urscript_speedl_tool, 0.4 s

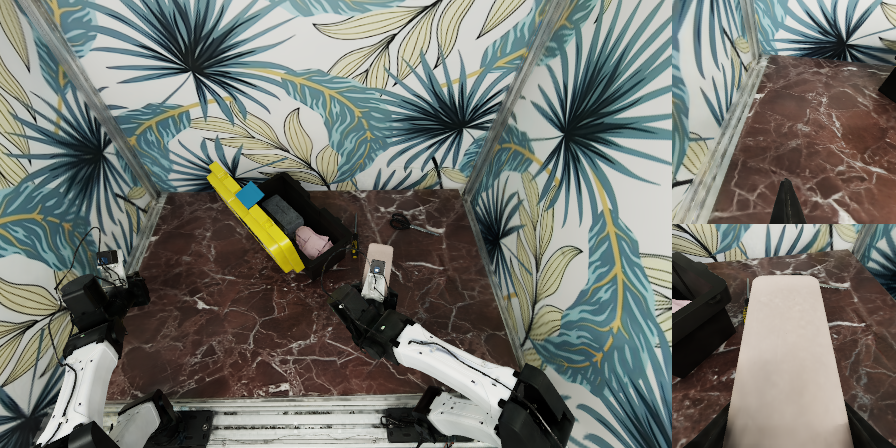R 99 756 365, 20 55 81, 98 -4 -21, 67. L -498 744 392, -15 48 86, 98 0 18, 0. Camera 925, 0 80 60, 100 0 0

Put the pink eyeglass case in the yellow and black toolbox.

speedl(in_tool([0.134, -0.069, 0.060, 0.37, 0.00, -0.22]), a=5) # right
rq_move(103) # right
speedl(in_tool([0.000, 0.000, 0.000, 0.00, 0.00, 0.00]), a=5) # left
rq_move(255) # left
